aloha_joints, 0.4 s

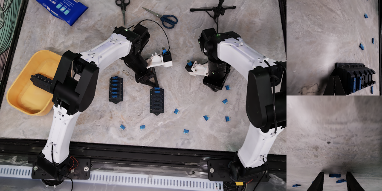R joints 15 115 76 -63 11 -46, 309 -256 14, -14 -24 -96, 88 -47 -1, 35. L joints -31 138 104 -63 46 45, 308 -25 19, -43 -57 -70, -81 -9 58, 0. Camera -2 -5 845, 31 3 -95, 1 -100 -3
[-0.545, 2.409, 1.822, -1.096, 0.796, 0.780, 0.00, 0.254, 2.013, 1.331, -1.103, 0.195, -0.807, 0.39]

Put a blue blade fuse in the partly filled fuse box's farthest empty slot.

[-0.543, 2.426, 1.797, -1.072, 0.731, 0.772, 0.00, 0.254, 2.013, 1.331, -1.104, 0.196, -0.809, 0.05]
